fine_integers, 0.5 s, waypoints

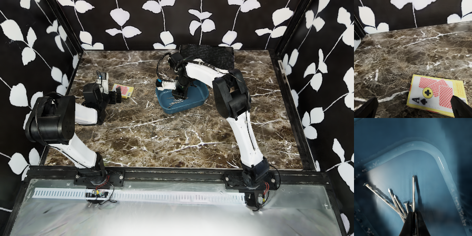R 394 0 28, 6 25 -97, 99 -12 3, 2. L 403 324 80, 92 4 -40, -1 -99 -12, 95. Camera -193 -35 842, 50 3 -87, 3 -100 -2
39351,-43,2775,-22254,-19820,-3176,205,40284,32361,8047,-25485,1215,-16632,9460

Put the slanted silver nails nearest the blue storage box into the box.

39541,85,2887,-22245,-19825,-3313,4146,40297,32359,8070,-25479,1216,-16643,9460
